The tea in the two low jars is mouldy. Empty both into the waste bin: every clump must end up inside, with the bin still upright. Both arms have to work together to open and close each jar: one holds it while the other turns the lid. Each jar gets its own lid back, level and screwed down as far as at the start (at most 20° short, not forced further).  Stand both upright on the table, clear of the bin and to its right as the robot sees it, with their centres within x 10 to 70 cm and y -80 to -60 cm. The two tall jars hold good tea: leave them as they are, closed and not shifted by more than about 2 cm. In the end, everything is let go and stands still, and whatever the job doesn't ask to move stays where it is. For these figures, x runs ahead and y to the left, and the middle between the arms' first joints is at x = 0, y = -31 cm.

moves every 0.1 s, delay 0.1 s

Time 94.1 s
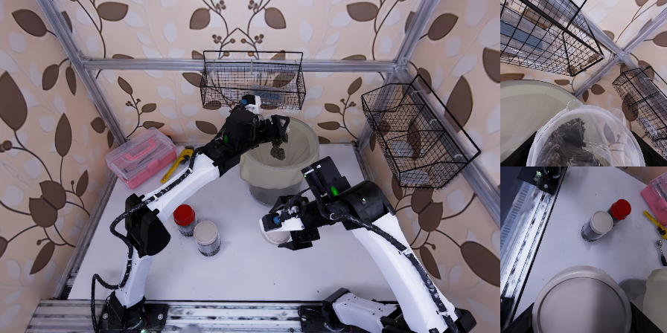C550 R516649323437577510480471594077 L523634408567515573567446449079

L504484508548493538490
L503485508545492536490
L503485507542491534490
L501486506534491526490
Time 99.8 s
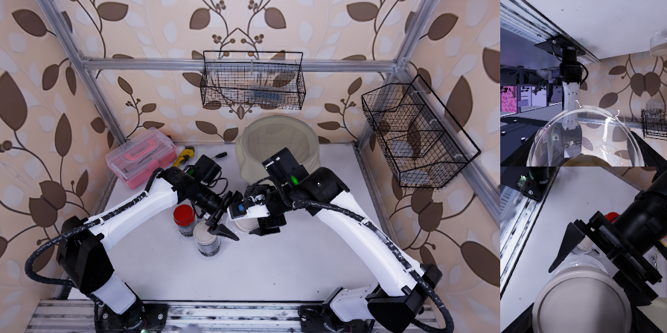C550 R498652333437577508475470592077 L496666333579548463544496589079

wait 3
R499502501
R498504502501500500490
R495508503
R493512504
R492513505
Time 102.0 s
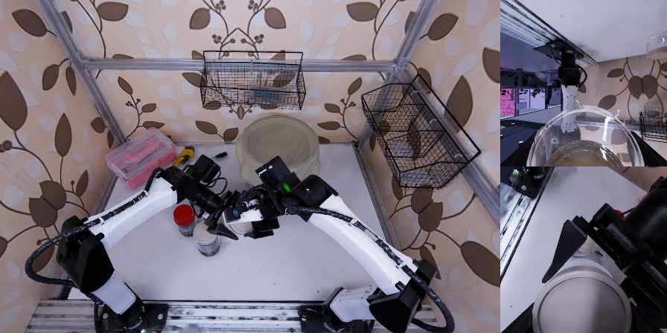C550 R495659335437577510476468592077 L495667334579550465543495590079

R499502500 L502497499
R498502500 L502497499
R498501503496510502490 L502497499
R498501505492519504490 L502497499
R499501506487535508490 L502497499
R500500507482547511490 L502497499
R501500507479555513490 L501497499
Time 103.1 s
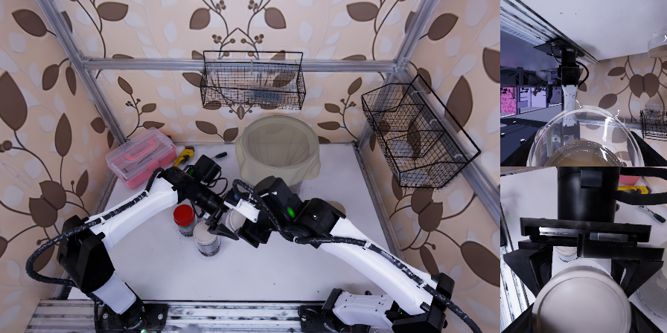C550 R495659334444572541556497583077 L496666333579549464544495590079

R506503505476565517490
R505502504478559516490
R505498503480555515490
R504497502485539510490 L498501502
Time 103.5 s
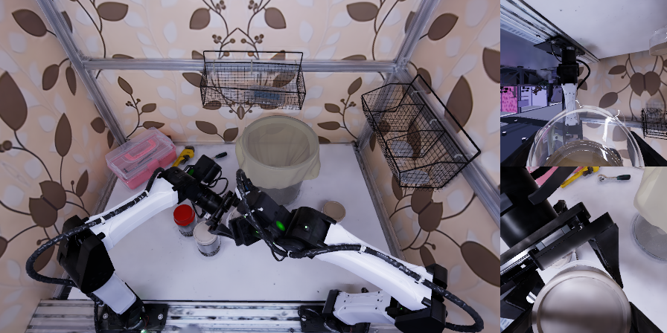C550 R496658334460574555590520538077 L496666333580548463544495589079

R503496501490524507490 L498501501
R504493500495510503490
R505488498498504502490 L498501501
R505486499498502503490 L498501503
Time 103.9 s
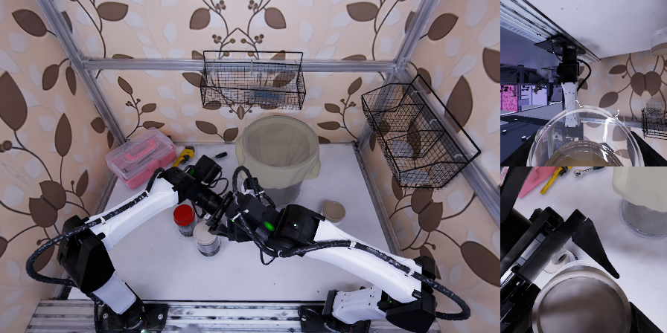C550 R496658334467576555594523524077 L496666332580547462545496589079

R505484500499502503490 L498502504
R504485500499501503490 L497503504502499502490
R504486500500501503490 L497503504502499502490
R504487500500501504490 L497504503502499502490
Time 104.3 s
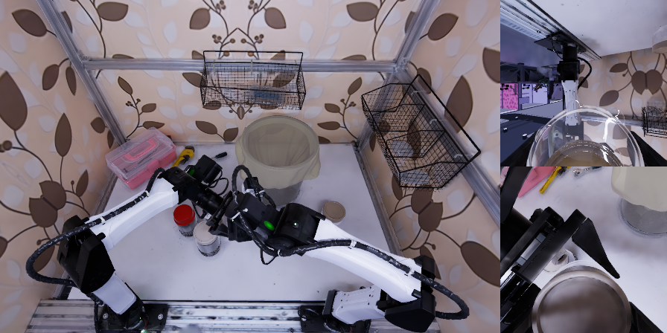C550 R496657333467577555594523524077 L497665332580546462545496589079

R504487500500501504490 L497504502502499502490
R504487500500501504490 L497504502502499502490
R504487500500501504490 L497504502502499502490
R504487500500501504490 L498504502502499502490
R503488500500501503490 L498504503502499502490
R503489500500501503490 L498506503502499502490
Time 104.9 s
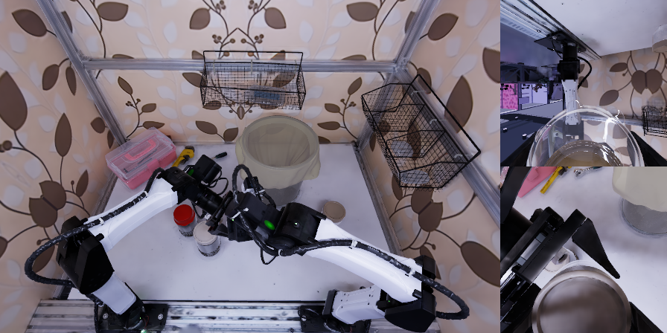C550 R496656333466577554594524524077 L497664332580546462545496589079

R503491500500501503490 L498507504502499502490
R503493501 L498508504502500502490
R503493501 L498509504502500502490
R503493501 L499509504502500502490
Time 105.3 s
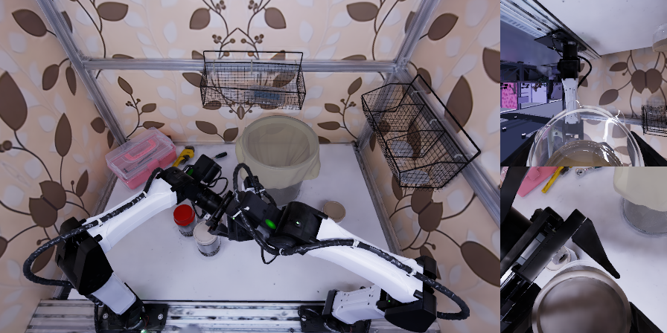C550 R496656333466577554594525525077 L496664331580546462544497590079

R503493501 L499508504
R502494501 L499508504
R502494501 L499508504502500502490
R502495501 L499509504502500502490
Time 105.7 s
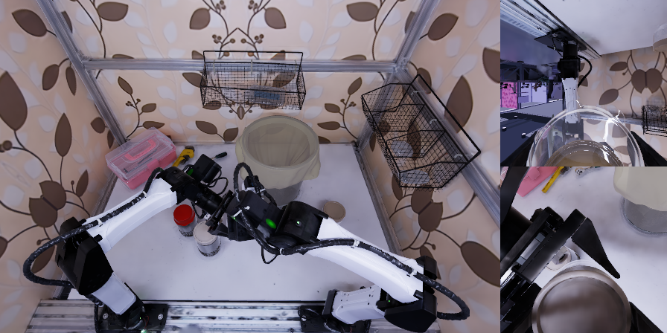C550 R496655333465577554594525525077 L497663331580545462545497589079

R502495501 L499509504502500502490
R502495501 L498509504502500502490
R502495501 L498509504502500502490
R502496501 L498509504502500502490
R502496501 L498510504502500502490
R501497501 L498511504503500503490
R501498502 L498511504503500503490
R501498502 L498512504503500503490
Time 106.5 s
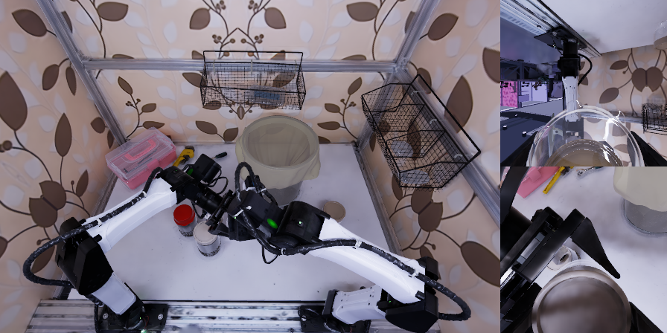C550 R496655333465577554593526524077 L497662331581545461545497589079

R501498502 L498512504503500503490
R501498502 L498512504503500503490
R501498502 L498512504503500503490
R501498502 L498512504503500503490
R501498502 L498512504503500503490
R501498502 L498512504503500503490
R501498502 L498512504503500503490
R501498502 L498512504503500503514
R501498502 L498512504503500503514
L496512503502500504512
R493510500501497495490 L496506495495501503500
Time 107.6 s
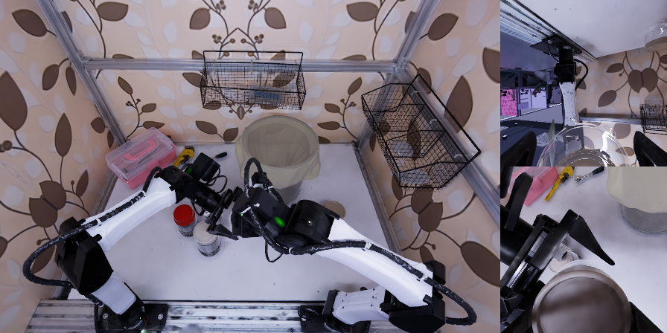C550 R499648333461572557592534520077 L496665335580550467544489589092

R489524501499496490490 L488498492492502502500
R490525502499496490490 L479492494489502502500
R501525502499495489490 L469482500489502502500
R514522502500494489490 L465475502489502500500
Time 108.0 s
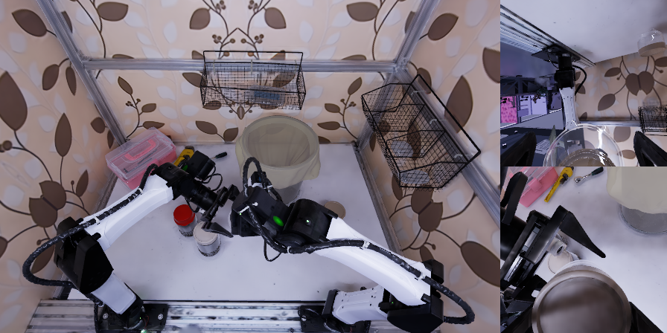C550 R498654333466576555594528521077 L490664339579553469543487589092

R535525506498495488490 L469475499488503499500
R554530509496496486490 L475478493487503498500
R568535509494498486490 L488484487486503498500
R572538504492498486490 L496488484486502497500
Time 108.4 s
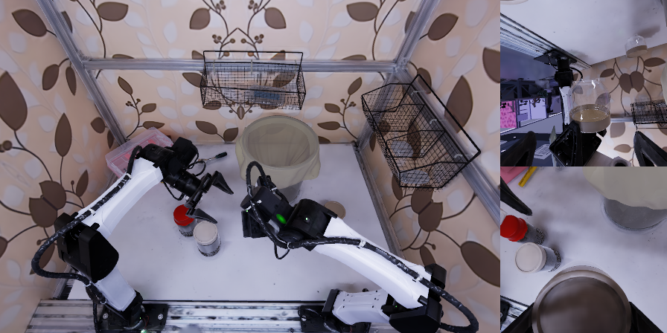C550 R512664338478582553597515519077 L480659344579554471544485589092

R571542500490499487490 L502490483486501497500
R570544499489500489490 L504491486486501497500
R568544498489502491490 L505491488486500497500
R567543497489503494490 L506491489487500497500
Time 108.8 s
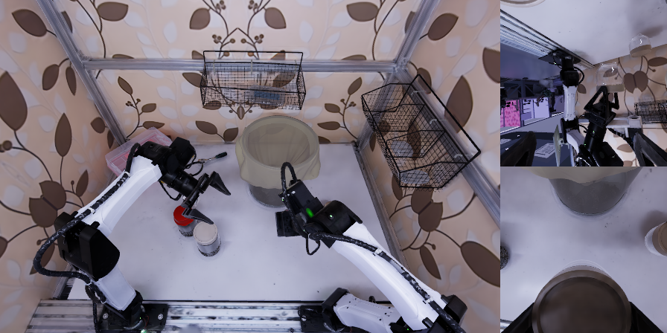C550 R539678340494589545600502507077 L479659343578555469546486588092

R564541497492505497490 L506491489487499496500
R562539498494506499490 L506491490489499497500
R555536497497506501490 L505492493491499497500
R549532498499506502490 L503495495493499498500
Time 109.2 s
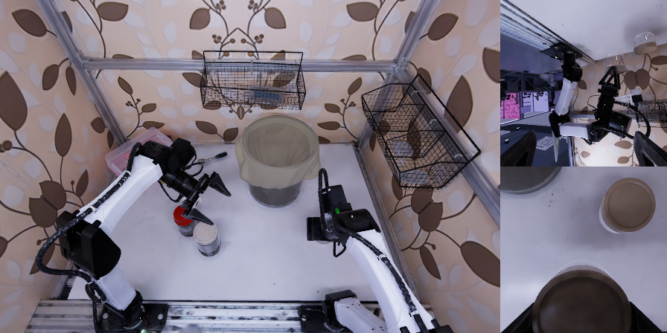C550 R564692338506593535599497489077 L479657341579550465545492589092

R537526499501504502490 L502497497496500499500
R529521500502503503490 L501499499
R516518502503500503490
R507518502503498503490
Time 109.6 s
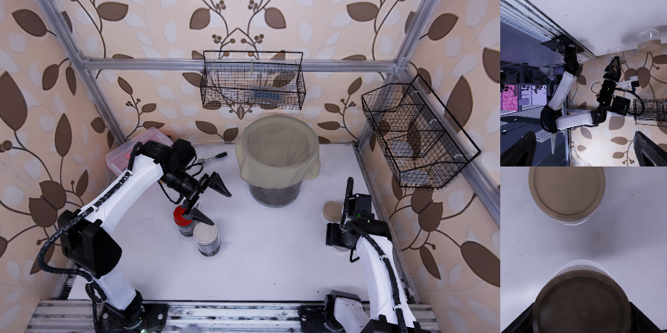C550 R578700336511594533598496478077 L480656341580548463544495590092

R499518502502497503490
R495517501502497504490
R494512502501497504490
R494509501501498504490
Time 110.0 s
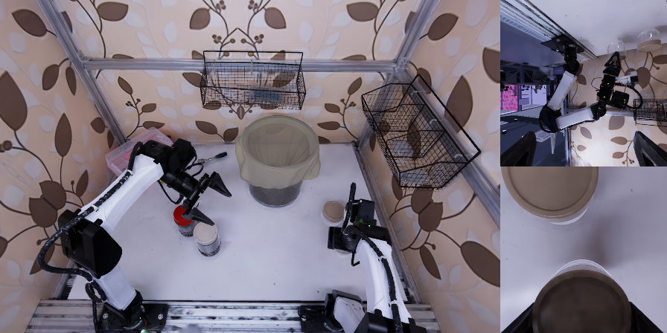C550 R579705336511594533598496480077 L480656341580548463544495590092

R494505501501498504490
R494504500501498504490
R494504499500498504517
R494504499500498504517
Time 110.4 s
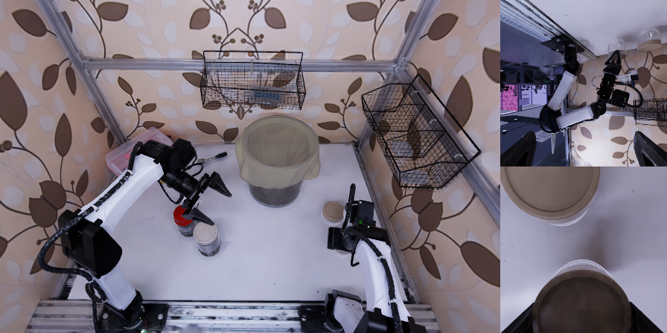C550 R579705337511593534598496480080 L480656341580548463544495590092

R494504498500498504513
R493505496499498504500
R494505495498499504500
R495504495498499503500
